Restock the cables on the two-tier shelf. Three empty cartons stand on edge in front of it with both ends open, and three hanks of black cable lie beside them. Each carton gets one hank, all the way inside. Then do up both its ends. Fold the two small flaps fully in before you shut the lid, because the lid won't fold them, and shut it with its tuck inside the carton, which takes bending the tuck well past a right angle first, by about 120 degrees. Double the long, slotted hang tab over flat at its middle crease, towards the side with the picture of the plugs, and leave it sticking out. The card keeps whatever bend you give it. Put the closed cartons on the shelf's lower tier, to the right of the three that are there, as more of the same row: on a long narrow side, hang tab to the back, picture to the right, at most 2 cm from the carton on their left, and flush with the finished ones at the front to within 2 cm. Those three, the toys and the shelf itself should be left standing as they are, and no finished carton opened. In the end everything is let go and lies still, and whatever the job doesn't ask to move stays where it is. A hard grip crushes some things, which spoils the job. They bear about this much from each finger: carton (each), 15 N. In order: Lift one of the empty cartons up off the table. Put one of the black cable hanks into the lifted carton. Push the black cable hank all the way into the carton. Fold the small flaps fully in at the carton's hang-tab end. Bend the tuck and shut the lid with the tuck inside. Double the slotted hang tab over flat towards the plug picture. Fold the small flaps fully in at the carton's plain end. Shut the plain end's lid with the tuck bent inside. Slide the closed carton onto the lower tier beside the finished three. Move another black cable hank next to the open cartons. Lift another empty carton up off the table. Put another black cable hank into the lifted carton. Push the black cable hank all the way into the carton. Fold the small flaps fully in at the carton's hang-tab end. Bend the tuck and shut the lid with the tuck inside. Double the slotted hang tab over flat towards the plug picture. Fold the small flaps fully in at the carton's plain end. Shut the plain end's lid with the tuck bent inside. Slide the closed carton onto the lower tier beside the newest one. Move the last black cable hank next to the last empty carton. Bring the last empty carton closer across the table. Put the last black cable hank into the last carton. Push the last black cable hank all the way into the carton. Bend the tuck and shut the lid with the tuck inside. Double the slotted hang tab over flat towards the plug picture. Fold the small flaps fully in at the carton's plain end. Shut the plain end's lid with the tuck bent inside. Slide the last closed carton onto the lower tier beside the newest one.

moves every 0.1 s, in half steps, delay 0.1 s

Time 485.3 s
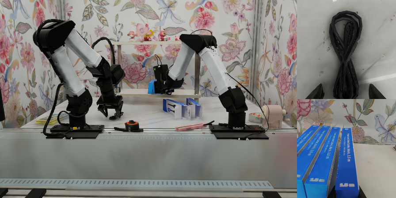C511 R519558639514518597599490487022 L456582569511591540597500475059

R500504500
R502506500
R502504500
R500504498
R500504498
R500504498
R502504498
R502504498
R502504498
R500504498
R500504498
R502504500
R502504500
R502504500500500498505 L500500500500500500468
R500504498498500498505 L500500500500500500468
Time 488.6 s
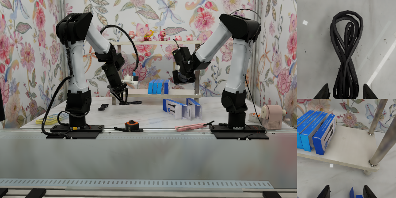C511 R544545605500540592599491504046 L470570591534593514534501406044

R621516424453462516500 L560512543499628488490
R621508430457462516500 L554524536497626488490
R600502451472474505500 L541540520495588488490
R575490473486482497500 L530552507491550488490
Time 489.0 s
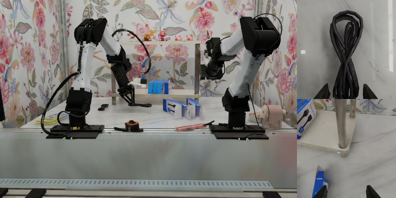C511 R573545597494556582600501506050 L479576603536593494478503402044

R520478489498480496500 L518538489490524490490
R498472496504482498500 L516520493491512488490
R488472501506486498500 L514502499495506488490
R490472500508490500500 L510498500496504492490
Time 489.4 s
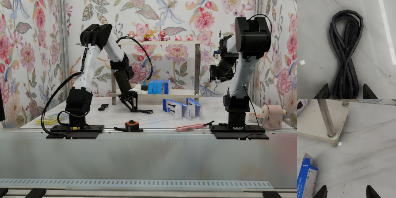C511 R576545595490560579599500513050 L480582602536592489470500405044

R494470504508494500500 L510498498496502492490
R496470504508496500500 L508498498496502492490
R498472504508498500500 L508498498496502492490
R500482502506500500500 L506498496496502492490
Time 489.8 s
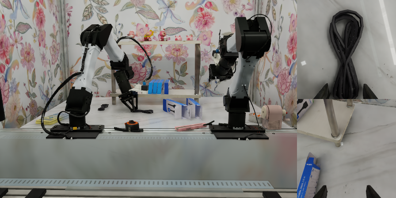C511 R575544595487559579599500516050 L480582602537592489470501405044

R500492500 L508498496496502494490
L506496496496502494490
L506496498
L504496498
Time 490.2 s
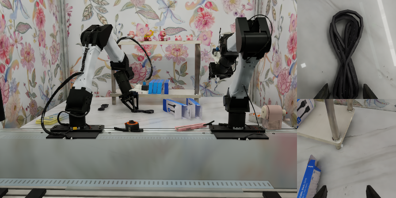C511 R574542595487558581599499517050 L481582602539591487468500405044

L500498496
L498498498
hold
hold
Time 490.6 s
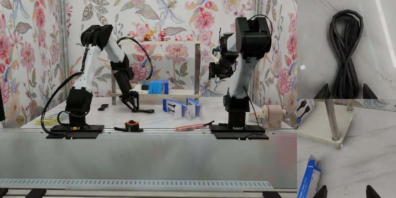C511 R574542595487558581599499517050 L481582601540591486468500405044

hold
hold
hold
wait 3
L500498500500500502516
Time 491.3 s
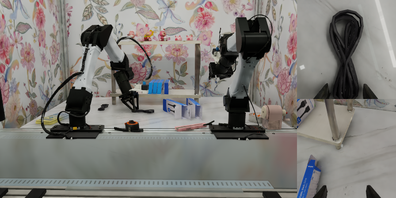C511 R575542595487558581599499517050 L481582601540591486468499405044

L500498500500500502516
L500500500500500502514
hold
hold
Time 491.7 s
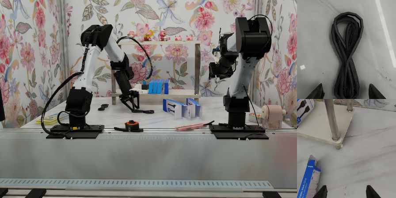C511 R575542595487558581599499516050 L481582601540591486468500405059

hold
L502474496
L506446496500502500500
L531408487512520503500
L555376475522538507500
L590376452531556513500
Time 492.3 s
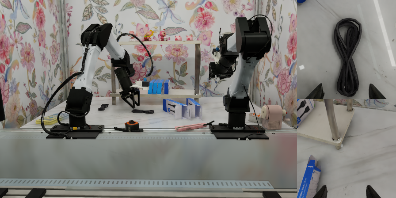C511 R575542595487558581599499516050 L485574601538592486463501407059

L609390437535566514500
L611428429535568520500
L609458431535566522500
L611482439535566524500
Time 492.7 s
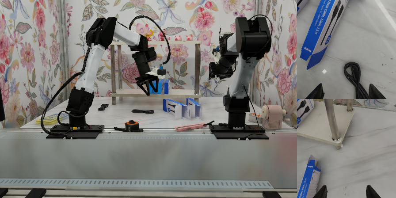C511 R575542595487558581599499516050 L505559592530595490434513426059

L614504445535564526500
L584518460529548523500
L553518474523532519500
L516508495515516513500
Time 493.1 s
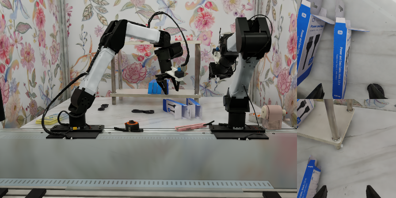C511 R575542595487558581599499516050 L527558578519598497411516456059

L499500514510504508500
L493502514508502506500
L492504510504500504500
L494504510
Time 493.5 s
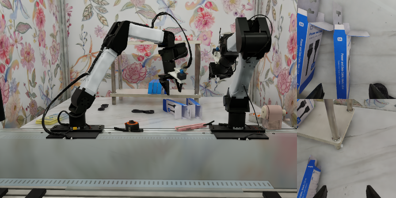C511 R575542595487558581599499516050 L527558579517599500410515459059

L496504508
L498504508
L498504506
L500504504
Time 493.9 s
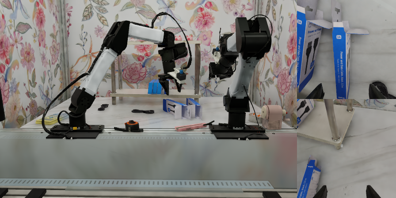C511 R575542595487558581599499516050 L527558580516599501410515459059

hold
hold
hold
hold
